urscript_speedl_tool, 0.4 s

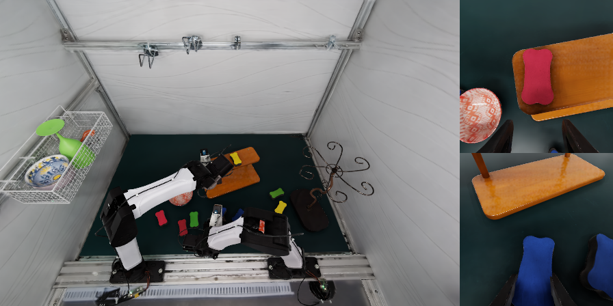R -45 850 327, 12 53 84, 99 -1 -14, 30. L -94 699 460, -13 76 63, 98 0 20, 51. Camera 879, 0 76 64, 100 -1 0

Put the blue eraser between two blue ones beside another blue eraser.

speedl(in_tool([0.004, 0.001, -0.003, 0.00, 0.00, 0.00]), a=5) # right
rq_move(103) # right
speedl(in_tool([0.028, 0.016, 0.033, -0.09, 0.00, 0.05]), a=5) # left
rq_move(112) # left
